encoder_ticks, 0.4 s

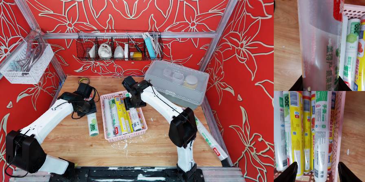R joints 41 111 105 -67 3 22, 340 -32 163, 26 15 -95, 29 -95 -7, 69. L joints -17 84 70 -57 -6 -34, 315 221 149, 35 -1 -94, 29 -95 12, 48. Camera -138 -59 874, 64 1 -77, 0 -100 -1
2511,3311,3243,1285,2078,2303,69,1851,3005,2848,1401,1983,1656,48

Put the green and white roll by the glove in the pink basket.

2380,3066,2949,1303,2139,2094,71,1826,3041,2896,1433,1999,1665,33
